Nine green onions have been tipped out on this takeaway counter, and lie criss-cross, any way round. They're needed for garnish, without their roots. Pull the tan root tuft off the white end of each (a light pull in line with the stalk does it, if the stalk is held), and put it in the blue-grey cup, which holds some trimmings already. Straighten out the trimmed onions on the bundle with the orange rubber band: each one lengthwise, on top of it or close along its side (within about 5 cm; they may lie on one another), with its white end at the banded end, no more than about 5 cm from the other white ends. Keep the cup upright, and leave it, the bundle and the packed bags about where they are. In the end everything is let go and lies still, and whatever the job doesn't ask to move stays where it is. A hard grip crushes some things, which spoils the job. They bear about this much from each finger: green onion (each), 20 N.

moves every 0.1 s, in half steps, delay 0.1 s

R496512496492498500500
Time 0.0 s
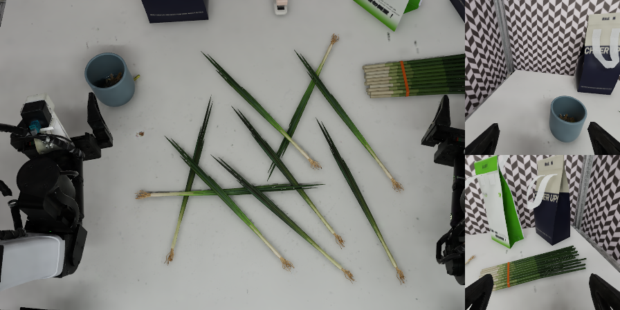C570 R578683336524508597597503476094 L414681342484510598599499516094

R492524492484496501500
R479540475468488504460
R464548458454482508460
R447554436440474511460
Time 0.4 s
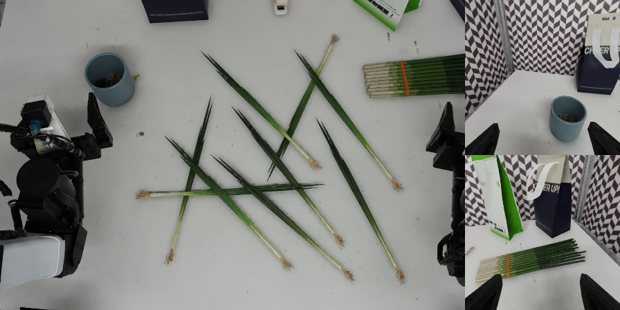C570 R577686334522516596597501477065 L414681342484510598599499516094

R434568421428468511475
R428582411416466510484
R428584407410466506500
R429578405410466504500
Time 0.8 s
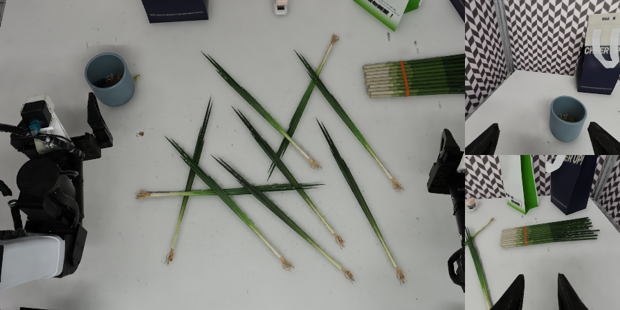C570 R568688324508541591600501491030 L414681342484510598599499516094

R433572401412466500500
R435564399416466496500
R435554399420466494500
R437548401421466490500
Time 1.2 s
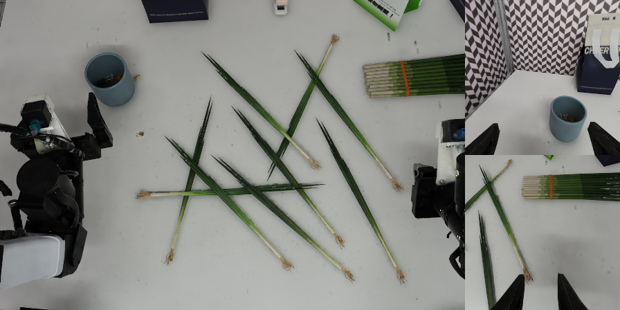C570 R558696313494573569600501508030 L414681342484510598599499516094

R439544401421466486500
R443538407427468483500
R446532410431468481500
R456524426445476485500
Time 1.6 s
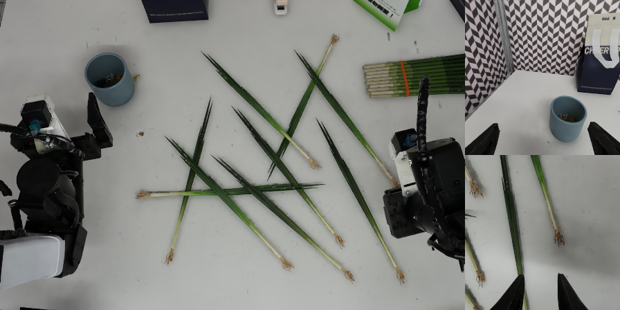C570 R547702301490593536596500526030 L414681342484510598599499516094

R465516444457482488500
R482506463474492493500
R491498478484496497500
R497494486490500498500
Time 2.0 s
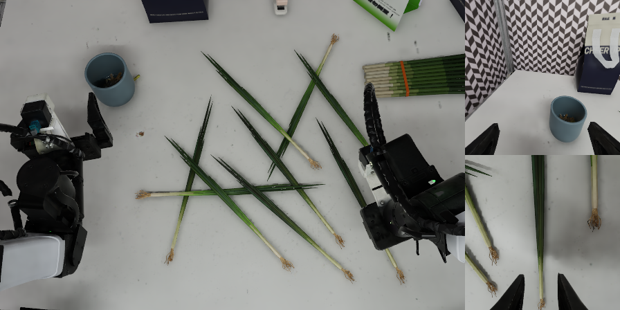C570 R542706295494598517593500536030 L414681342484510598599499516094

R496492490494500500500
R496494492
R496494492
R496494494
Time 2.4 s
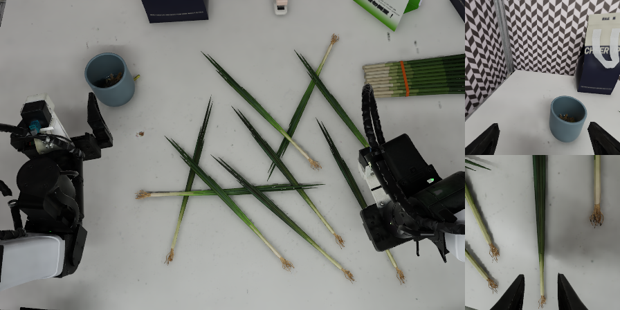C570 R542705294494599515593500536030 L414681342484510598599499516094

R498496496
hold
hold
hold
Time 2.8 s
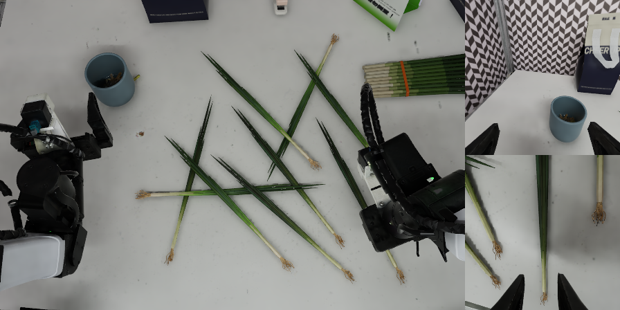C570 R541705293494599513593501536030 L414681342484510598599499516094

hold
hold
R498506504498500498500
R498512506
R498534510490500492500
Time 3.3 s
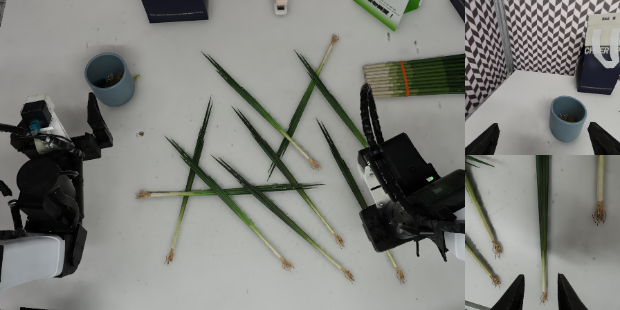C570 R541705293494599513593501536030 L414681342484510598599499516094

R501552512484500491500
R501554514484500491500
R501546514488500493500
R501530512494498496500
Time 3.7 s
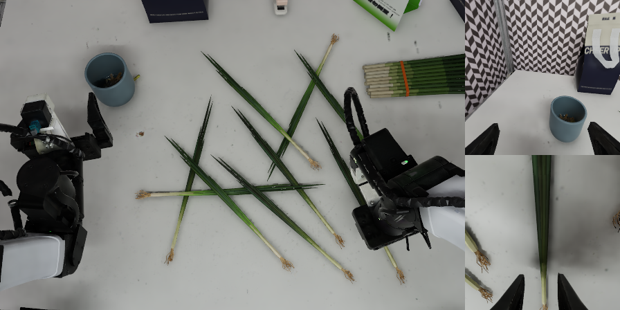C570 R541713293500600501593500536030 L414681342484510598599499516094

R499522512496498498500
R502518508
R502516506498498498500
R502510504
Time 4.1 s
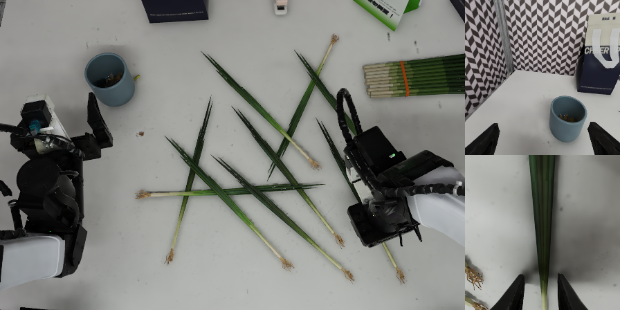C570 R541716294501600498593499536030 L414681342484510598599499516094

R504510502
R506510502
R506510502
R504510502
R504510502
R504510502
R504510502
R504510502498498498478
